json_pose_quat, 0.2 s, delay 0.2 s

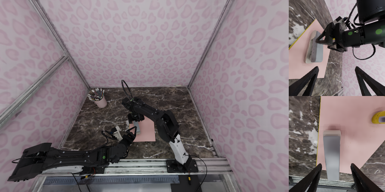R 290 0 78, -1 -2 -100, 27 -96 2, 66. L 183 16 155, 86 -44 -27, 10 -37 92, 86. Camera -47 -60 802, 64 0 -77, -1 -100 0
{"right": {"position": [0.290, 0.000, 0.078], "rotation": [0.011, 0.991, 0.134, -0.008], "gripper": 0.066}, "left": {"position": [0.183, 0.016, 0.155], "rotation": [0.463, 0.734, 0.314, 0.386], "gripper": 0.086}}

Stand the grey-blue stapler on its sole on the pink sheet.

{"right": {"position": [0.289, -0.018, 0.143], "rotation": [-0.005, 0.990, 0.133, 0.055], "gripper": 0.067}, "left": {"position": [0.183, 0.015, 0.156], "rotation": [0.465, 0.733, 0.313, 0.385], "gripper": 0.087}}
